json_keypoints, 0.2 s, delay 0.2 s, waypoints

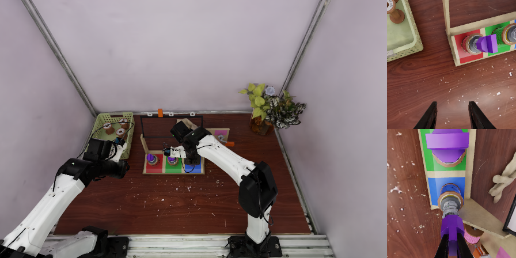R 331 -58 170, 35 1 -94, 94 -3 35, 8. L 267 235 193, 49 -15 -86, -27 -96 1, 39. Camera -112 -68 900, 63 0 -77, -1 -100 -1
{"right": {"points": [288.8, -58.6, 282.2, 317.6, -57.4, 164.9, 343.8, -58.2, 174.7]}, "left": {"points": [207.9, 252.7, 295.6, 259.1, 206.4, 193.1, 274.9, 263.2, 192.4]}}

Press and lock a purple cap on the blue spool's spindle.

{"right": {"points": [290.7, -57.0, 276.9, 322.0, -56.9, 160.7, 340.8, -57.4, 167.4]}, "left": {"points": [208.0, 251.8, 295.8, 259.6, 205.8, 193.2, 275.8, 263.5, 193.0]}}
